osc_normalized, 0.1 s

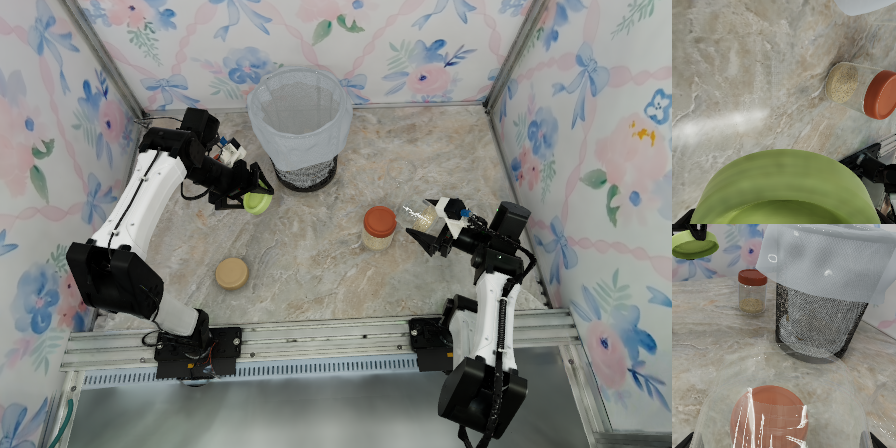R 213 -221 207, 59 79 -17, 81 -57 12, 78. L 275 146 218, 4 -58 -81, 5 -81 58, 81. Camera -181 -6 938, 47 -3 -88, -5 -100 1

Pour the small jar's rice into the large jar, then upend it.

[-0.018, -0.049, -0.034, 0.012, 0.013, -0.066, -0.42, 0.008, 0.032, -0.046, 0.040, 0.018, 0.038, 0.14]
